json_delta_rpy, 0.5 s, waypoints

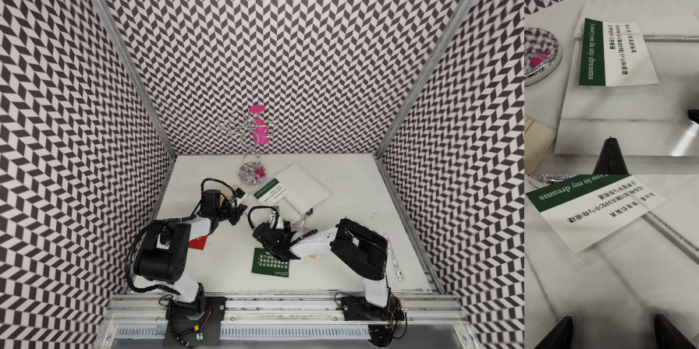R 308 15 35, 83 -1 -56, 4 -100 8, 65. L 365 151 67, 53 -66 -53, -77 -63 2, 0. Camera -108 61 881, 63 1 -78, 0 -100 -1

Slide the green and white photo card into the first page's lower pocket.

{"right": {"position": {"x": -11.6, "y": 7.6, "z": -11.1}, "rotation": {"roll": -0.7, "pitch": 3.5, "yaw": 3.9}}, "left": {"position": {"x": 5.0, "y": -6.0, "z": -4.6}, "rotation": {"roll": 1.5, "pitch": 0.0, "yaw": 0.0}}}
